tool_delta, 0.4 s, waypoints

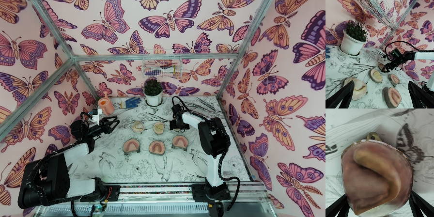R 113 783 454, 0 97 23, 100 -1 2, 95. L -288 582 393, 81 1 59, 49 -57 -66, 95. Camera 798, -1 77 64, 100 1 0

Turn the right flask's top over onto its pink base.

R524496495501502498501 L500500500500500501501
